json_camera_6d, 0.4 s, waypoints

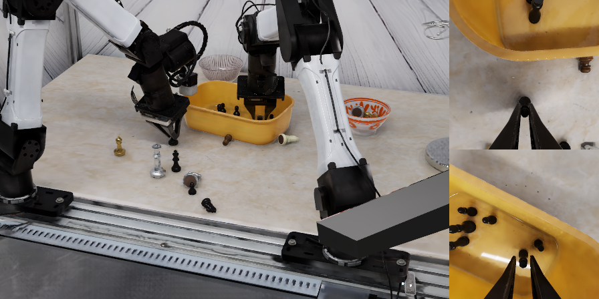R 80 -80 1624, 1 67 74, 100 2 -4, 24. L -114 -37 1559, 19 69 69, 84 25 -48, 11. Camera 731, 0 -88 -47
{"right": {"position": [0.080, -0.080, 1.624], "rotation": [0.041, -0.741, 0.670, 0.999, 0.023, -0.036], "gripper": 0.024}, "left": {"position": [-0.114, -0.037, 1.559], "rotation": [0.509, -0.676, 0.533, 0.839, 0.251, -0.482], "gripper": 0.011}}

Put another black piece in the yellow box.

{"right": {"position": [0.078, -0.130, 1.588], "rotation": [0.080, -0.773, 0.629, 0.997, 0.050, -0.065], "gripper": 0.025}, "left": {"position": [-0.121, -0.048, 1.547], "rotation": [0.507, -0.654, 0.561, 0.848, 0.258, -0.464], "gripper": 0.000}}
